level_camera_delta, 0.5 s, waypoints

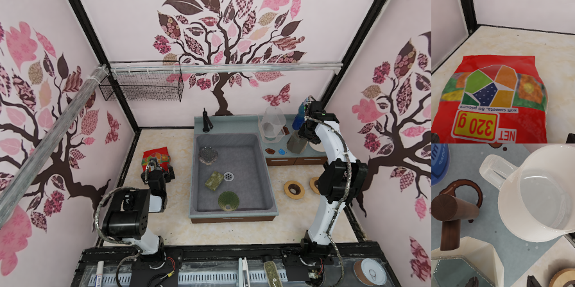R 461 685 605, 37 85 37, 78 -6 -63, 38. L -301 799 505, -30 32 90, 95 4 30, 95. Camera 885, -1 77 64, 100 1 0

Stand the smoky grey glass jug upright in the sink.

R497518501496499502500 L500500500
